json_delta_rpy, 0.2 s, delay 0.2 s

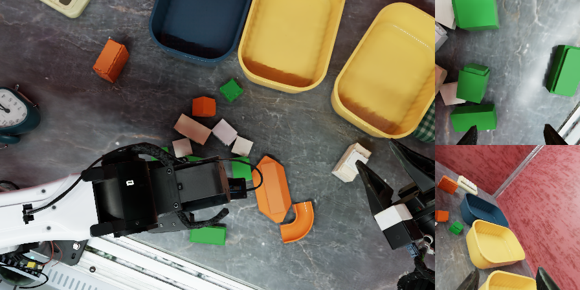R 300 -176 195, 51 86 0, 61 -36 70, 50. L 152 75 85, 10 -13 -99, -89 -45 -3, 62. Camera 154 22 743, 14 4 -99, 36 -93 2

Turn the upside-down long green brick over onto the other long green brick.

{"right": {"grip": 0.52}, "left": {"position": {"x": 3.1, "y": 7.8, "z": -5.0}, "rotation": {"roll": 0.0, "pitch": 0.3, "yaw": 0.9}, "grip": 0.83}}
